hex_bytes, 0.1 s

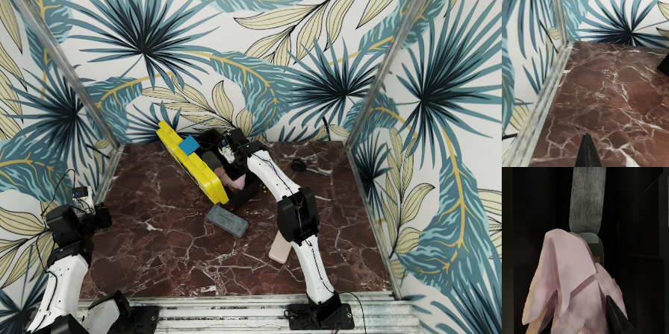R -64 792 566, -29 90 32, 76 2 65, 34. L -498 744 392, -15 48 86, 98 0 18, 0. Camera 925, 0 80 60, 100 0 0

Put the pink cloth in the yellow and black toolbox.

7F58008207FF7F2801AFA800800800800800800FFF
